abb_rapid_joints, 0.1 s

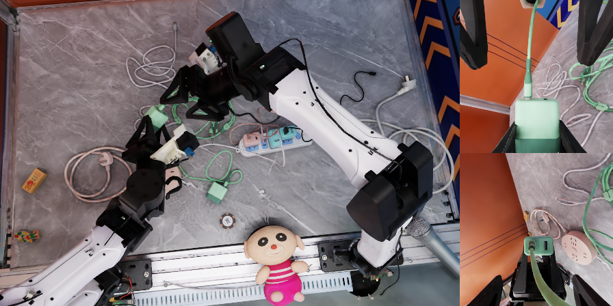R joints 34 121 104 -39 -49 59, 352 88 191, -10 83 -54, -19 -55 -81, 71. L joints -41 79 22 39 -37 47, 331 151 151, 97 -4 -23, -21 -53 -82, 40. Camera 139 5 768, 18 -2 -98, -9 -100 0
T_ROB_R: MoveAbsJ [33.8,120.8,104.3,-38.8,-49.0,58.7], vmax, fine, tool0;
T_ROB_R: g_MoveTo 70.9;
T_ROB_L: MoveAbsJ [-40.9,78.6,22.2,39.2,-37.3,46.6], vmax, fine, tool0;
T_ROB_L: g_MoveTo 39.6;

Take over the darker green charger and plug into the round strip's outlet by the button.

T_ROB_R: MoveAbsJ [35.6,124.0,105.4,-34.6,-47.1,61.2], vmax, fine, tool0;
T_ROB_R: g_MoveTo 71.1;
T_ROB_L: g_MoveTo 0.0;
